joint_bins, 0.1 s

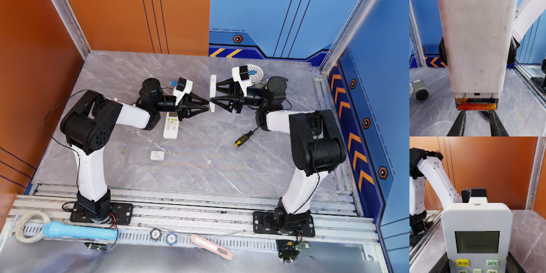R joints 14 106 53 69 -76 17, 346 -52 249, 0 100 7, 100 0 -1, 52. L joints -25 114 56 62 66 -3, 344 -20 183, 0 -100 1, -100 0 2, 25. Camera -162 -40 842, 50 2 -86, 6 -100 1

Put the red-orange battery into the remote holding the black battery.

128 128 128 128 128 128 32 126 128 128 127 125 128 67
